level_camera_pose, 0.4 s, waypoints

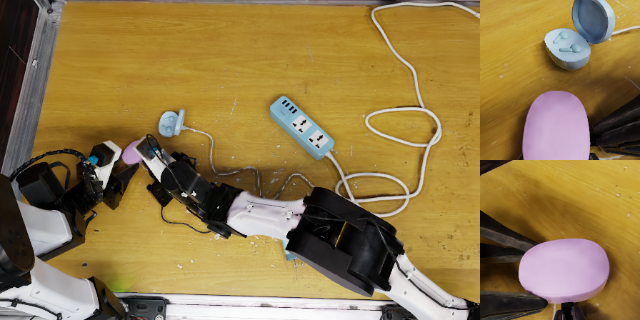R -200 778 260, -73 42 55, 64 11 76, 8. L -247 775 263, 52 42 74, 80 6 -60, 37. Camera 793, -1 95 33, 100 1 0
R450694315427542555564511576008 L438694316552542574580506440037

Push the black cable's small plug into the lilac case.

R450695315427541555564511576001 L439694315554542573579504439051
